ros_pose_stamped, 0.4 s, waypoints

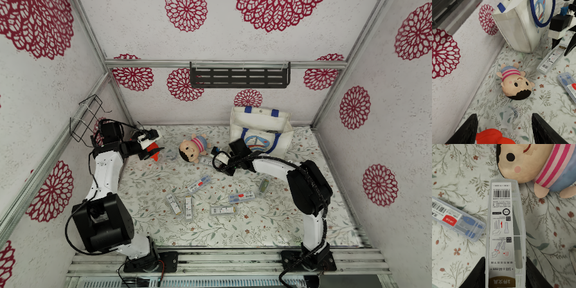R 396 30 86, 32 59 -74, 91 -40 7, 40. L 399 296 267, 63 -64 -45, -77 -42 -47, 58. Camera -128 59 886, 64 -1 -77, -1 -100 0
right_pose: {position: {x: 0.3955, y: 0.0302, z: 0.0855}, orientation: {x: -0.775, y: -0.520, z: -0.319, w: 0.167}}
right_gripper: {position: 0.0396}
left_pose: {position: {x: 0.3991, y: 0.2962, z: 0.2669}, orientation: {x: 0.663, y: -0.533, z: 0.522, w: 0.062}}
left_gripper: {position: 0.0583}

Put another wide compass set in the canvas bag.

right_pose: {position: {x: 0.4142, y: -0.0090, z: 0.1930}, orientation: {x: -0.737, y: -0.559, z: -0.370, w: 0.084}}
right_gripper: {position: 0.0000}
left_pose: {position: {x: 0.3990, y: 0.2961, z: 0.2670}, orientation: {x: 0.663, y: -0.533, z: 0.522, w: 0.062}}
left_gripper: {position: 0.0582}
